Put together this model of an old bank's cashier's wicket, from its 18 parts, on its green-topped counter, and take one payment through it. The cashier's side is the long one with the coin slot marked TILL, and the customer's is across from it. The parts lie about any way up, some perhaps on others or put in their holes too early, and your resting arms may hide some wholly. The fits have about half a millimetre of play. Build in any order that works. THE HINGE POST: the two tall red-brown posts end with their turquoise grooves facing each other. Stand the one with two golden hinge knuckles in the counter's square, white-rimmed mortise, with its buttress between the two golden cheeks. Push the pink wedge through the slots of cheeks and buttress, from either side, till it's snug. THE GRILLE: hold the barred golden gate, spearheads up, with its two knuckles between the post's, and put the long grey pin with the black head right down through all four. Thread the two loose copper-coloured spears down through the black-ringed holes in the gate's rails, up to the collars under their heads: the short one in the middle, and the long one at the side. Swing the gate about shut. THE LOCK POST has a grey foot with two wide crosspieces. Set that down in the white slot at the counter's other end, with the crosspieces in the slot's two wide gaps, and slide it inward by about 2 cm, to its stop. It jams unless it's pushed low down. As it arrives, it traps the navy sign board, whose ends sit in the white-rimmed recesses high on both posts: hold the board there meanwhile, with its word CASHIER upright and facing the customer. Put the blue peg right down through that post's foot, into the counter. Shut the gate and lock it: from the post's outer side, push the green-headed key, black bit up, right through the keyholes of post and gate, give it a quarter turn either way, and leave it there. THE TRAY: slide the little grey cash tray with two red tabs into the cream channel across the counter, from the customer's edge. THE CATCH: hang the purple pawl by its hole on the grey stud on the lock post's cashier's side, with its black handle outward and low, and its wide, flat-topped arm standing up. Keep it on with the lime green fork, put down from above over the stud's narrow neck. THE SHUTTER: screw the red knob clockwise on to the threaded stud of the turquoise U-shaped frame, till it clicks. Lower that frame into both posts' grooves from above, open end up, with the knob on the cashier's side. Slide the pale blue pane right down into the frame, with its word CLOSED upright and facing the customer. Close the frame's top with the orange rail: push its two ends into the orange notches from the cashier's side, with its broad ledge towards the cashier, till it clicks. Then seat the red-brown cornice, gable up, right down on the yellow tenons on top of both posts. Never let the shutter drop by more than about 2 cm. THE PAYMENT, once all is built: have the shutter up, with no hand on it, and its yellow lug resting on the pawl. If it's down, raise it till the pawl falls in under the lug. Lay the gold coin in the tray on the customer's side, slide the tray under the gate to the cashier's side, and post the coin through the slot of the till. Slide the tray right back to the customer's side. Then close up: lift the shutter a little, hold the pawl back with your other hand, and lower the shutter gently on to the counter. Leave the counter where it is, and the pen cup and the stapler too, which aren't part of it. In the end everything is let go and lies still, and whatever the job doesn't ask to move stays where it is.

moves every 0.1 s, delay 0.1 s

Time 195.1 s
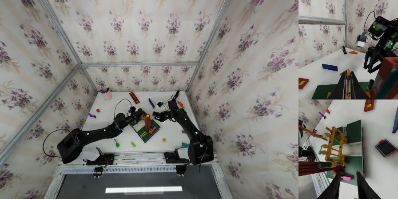C550 R514680353429567522563546562030 L488659357579502562562499421008

L500508499499499497493
L500514499
L500522499
L500529499497499500493
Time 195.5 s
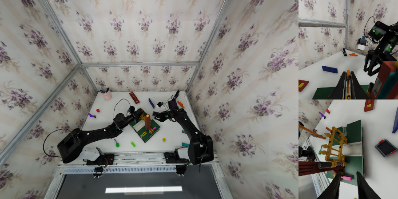C550 R514680353429567522563546562030 L488658357578498562562498422008

L500531498
L501531498
L501531497
L501536497497500502493
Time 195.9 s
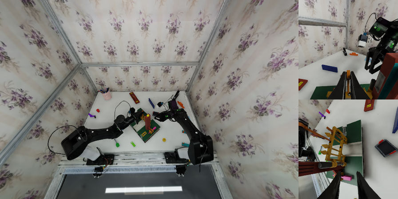C550 R514680353429567522563546562030 L488661357578495563563498422008

L500540496495500503493
L500543496493500505493
L500546497492500507493
L501549497491500508493
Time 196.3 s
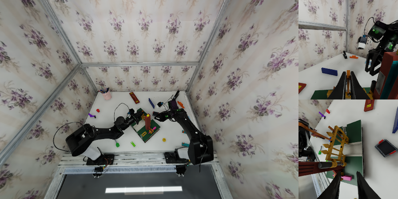C550 R514680353429567522563546562030 L488661357577489562563498422008

L501552497490500509493
L501554497489500509493
L501556497488500510493
L501556497488500511493
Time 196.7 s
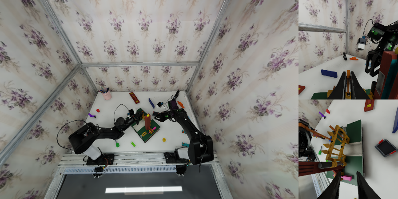C550 R514680353429567522563546562030 L488661357577484562562499422008

L500556497487500512493
L501556497486500513493
L501556498486500513493
L501556498486500513493
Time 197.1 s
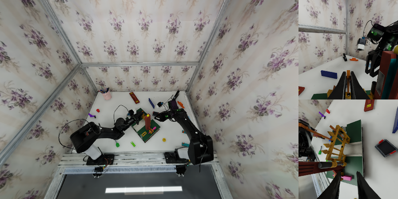C550 R514680353429567522563546562030 L488662357577483562562499422008

L501556498486500513493
L501554498486500513493
L502553499486500513493
L502552500485501514493
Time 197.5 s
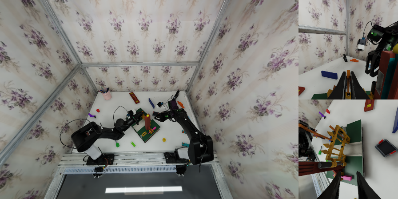C550 R514680353429567522563546562030 L488662357576481562563499423008

L502552500485501514493
L502552500485501514493
L502552500485501514493
L503552500485501514493
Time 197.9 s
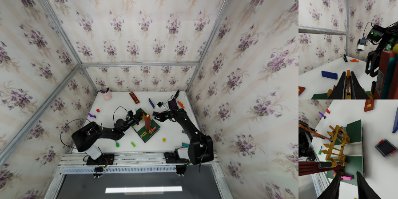C550 R514680353429567522563546562030 L488662356576480562563499423008

L503552500485501514493
L503552500485501514493
L503552500485501514493
L503552500485501514493
L500500500500500500493
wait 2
L501504500
L501498500
L501492501
L501491502497503504493
L502489503496504505493
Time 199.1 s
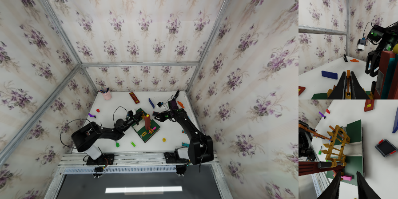C550 R514680353429567522563546562030 L488663356576483562563499423008

L503482503497506504493
L504481503497507504493
L504479503498508504493
L503472502499508502493
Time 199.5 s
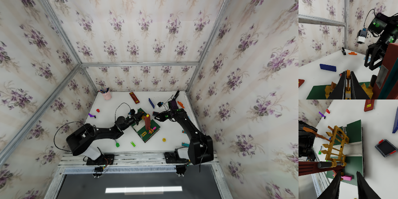C550 R514680353429567522563546562030 L489669357580501559559496420008

L503459502502508499493
L503453502504508497493
L503456502506506495493
L502459501508505493493
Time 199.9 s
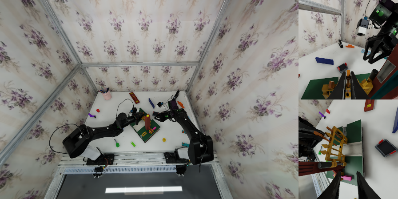C550 R514680353429567522563546562030 L490670357584512553554493416008

L501460501510503492493
L501459501510503492493
L501459501510502492493
L501459501510502492493
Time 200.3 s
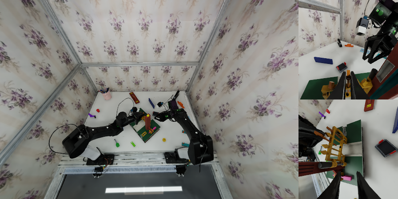C550 R514680353429567522563546562030 L490670357584512553554493416008

L501459501510502492493
L501459501510502492493
L500460501510501492493
L500462501510500492493
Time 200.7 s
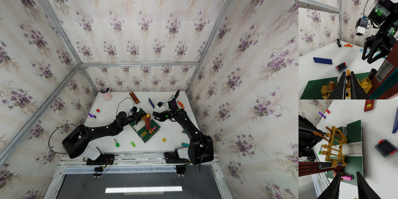C550 R514680353429567522563546562030 L490669357585512551552493415008

L499465503509499492493
L499467504509499492493
L499468505509498492493
L499469504509498492493
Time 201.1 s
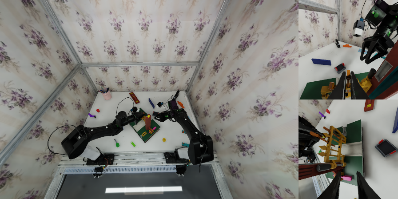C550 R514680353429567522563546562030 L490668356586512549550493414008

L499469504509498492493
L499469504509498493493
L499470504508498493493
L499471504508498493493
L499471504508499493493
L499472504508499493493
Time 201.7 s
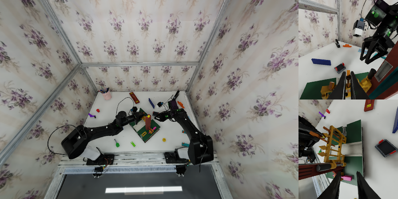C550 R514680353429567522563546562030 L490668356586512549550493414008

L499472503508499493493
L499472503508499493493
L499473503508499493493
L499473503508499493493
L499473503508499493493
L499473503509499493493
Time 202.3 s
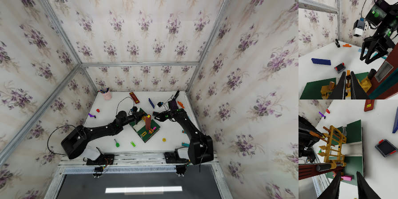C550 R514680353429567522563546562030 L490668356586513549550492414008

L499473502509499492493
L499473502509499492493
L499473502509499492493
L499473502509499492493
L499473502509499492493
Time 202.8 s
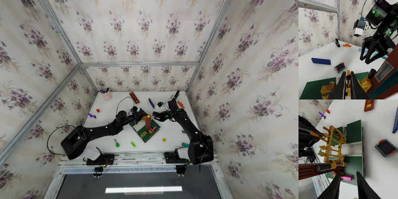C550 R514680353429567522563546562030 L490668356586514549550492414008

L499473502510499492493
L499473502510499492493
L500500500500500500493
hold
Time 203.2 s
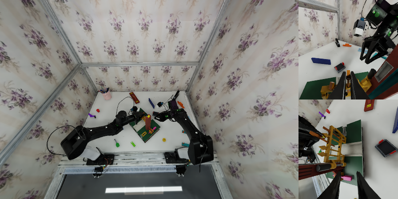C550 R514680353429567522563546562030 L490668356586514549550492414008

hold
hold
hold
hold
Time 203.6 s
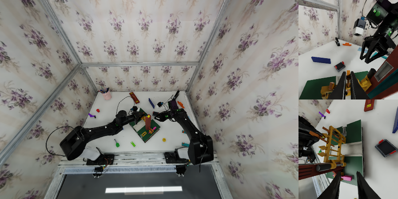C550 R514680353429567522563546562030 L490668356586516549551491414008

L501496499503499498493
L501494498504497497493
L500492497504495497493
L499489497505494497493
L498487497506493496493
L498485497507493495493
L497483496508492494493
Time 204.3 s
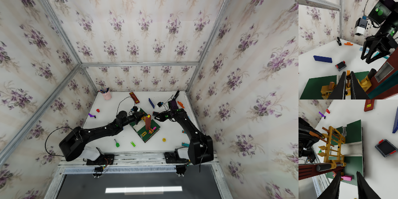C550 R514680353429567522563546562030 L490668356583517553555492417008

L496481496509492494493
L496479496509492493493
L496477497510492493493
L495475497510491492493
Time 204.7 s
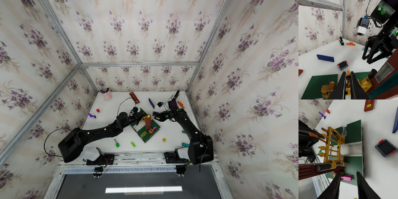C550 R514680353429567522563546562030 L490668356579518558560494420008

L495473497511491492493
L495470497512491491493
L494469497512491490493
L494466497513491490493
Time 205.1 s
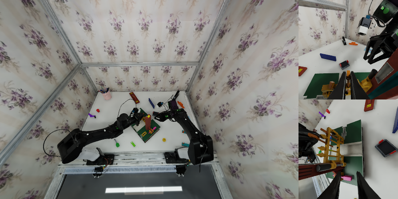C550 R514680353429567522563546562030 L489668355576518562564495423008

L494464497513491489493
L494465498513492489493
L494465499513494489493
L495465499513495489493
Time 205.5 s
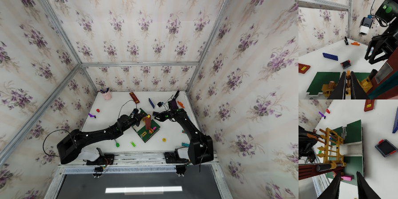C550 R514680353429567522563546562030 L489668354573518566568497426008

L495465499512496489493
L495465499512496489493
L495465499512496489493
L495465500512497489493
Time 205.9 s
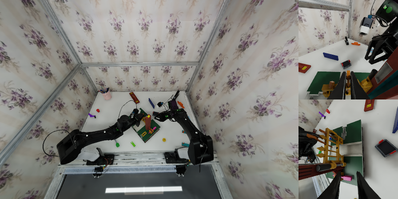C550 R514680353429567522563546562030 L489668354572518567569497427008

L497465501512497489493
L497465502512498489493
L497465502512498489493
L497464502512498489493
L497465502512498489493
L498465502512498489493
L500500500500500500493
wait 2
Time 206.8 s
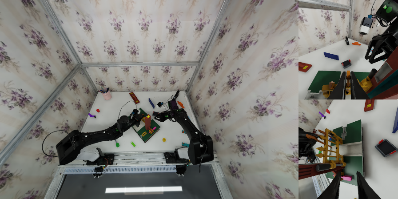C550 R514680353429567522563546562030 L488668354572518567569497428008

L501498501
L501498501
L501498501
L501498502
L501499502503500497493
L500499501504500497493
L500499501505501496493
L500500501505501495493
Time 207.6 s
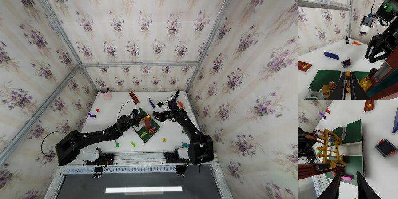C550 R514680353429567522563546562030 L488669353572519567569497428008

L499500501506501495493
L500500501506501495493
L500501502507501495493
L500501502507501495493
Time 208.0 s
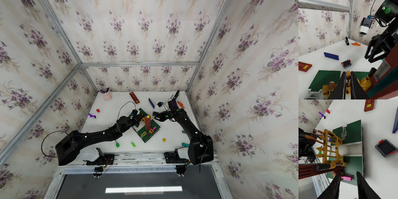C550 R514680353429567522563546562030 L488668353572517568569497428008

L500502502508501495493
L500511501506502498493
L511556494494507511493
L524594493483511522493
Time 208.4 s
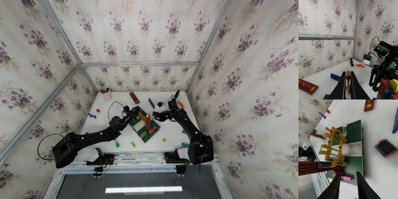C550 R514680353429567522563546562030 L481642356564477574575496434008

L529611494478513528493
L531619496475513531493
L533624496474513532493
L531620496474513531493
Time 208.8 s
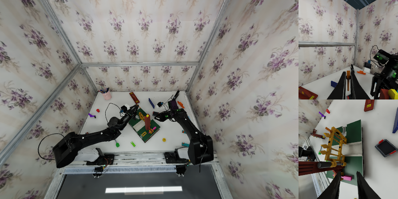C550 R514680353429567522563546562030 L480639356562471573576496435008

L526606496476512528493
L522583495480510523493
L516562495485508517493
L510549495489506513493
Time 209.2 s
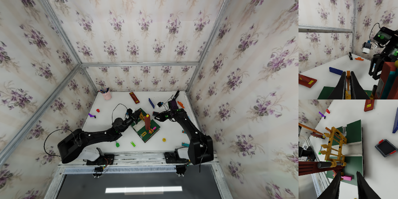C550 R514680353429567522563546562030 L484657356569490572572499430008

L505537497492503510493
L502525499494501507493
L501524501494500507493
L500521502494500506493
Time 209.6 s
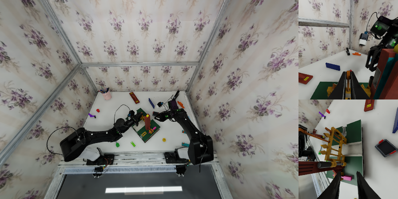C550 R514680353429567522563546562030 L486663354573496569569500427008

L499520502494499506493
L499517502495499505493
L499514502496499505493
L499514502496499505493
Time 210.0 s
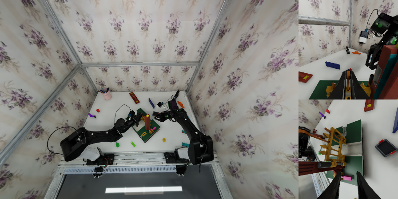C550 R514680353429567522563546562030 L487664354573497568568500427008

L499514502496499504493
L499513502496499504493
L499513501496499504493
L499511501497500504493
L500511501497500503493
L500507500498500502493
L500490500503500497493
L499480501505499494493
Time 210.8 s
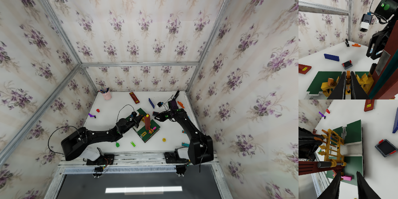C550 R514680353429567522563546562030 L487673354573511567568499426008

L499478501506499493493
L500479501506499493493
L500500500500500500493
L500500500
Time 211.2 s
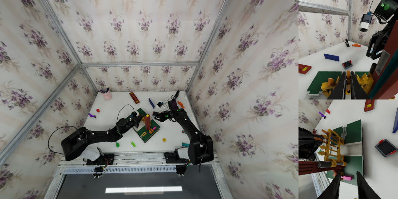C550 R514680353429567522563546562030 L487672354573509567568499426008

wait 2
L500502500500500500493
L500502500
L499503500499500498493
L499503501499500497493
L499504501499500497493
L500505501499500497493
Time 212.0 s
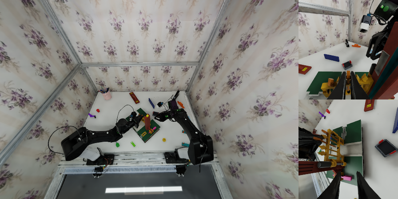C550 R514680353429567522563546562030 L487673354573509567568499427008

L500504501499500497493
L500503500499500496493
L500500501500500496493
L501500501500500497493
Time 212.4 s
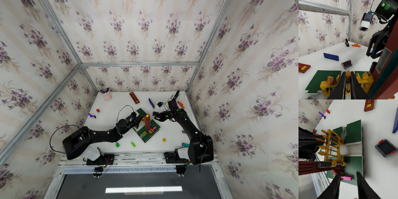C550 R514680353429567522563546562030 L486674354573509567568497427008

hold
hold
hold
hold
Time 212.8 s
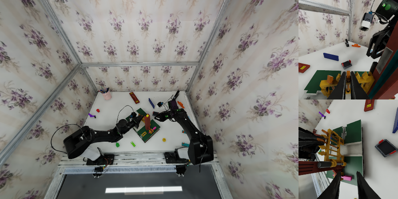C550 R514680353429567522563546562030 L487675354573508568568496427008

hold
hold
hold
hold
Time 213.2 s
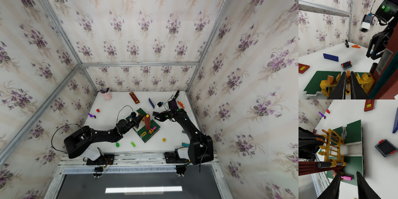C550 R514680353429567522563546562030 L487674354573507568568496427008

hold
L500502500
L500503500
L500504499
L500504500
L500503500
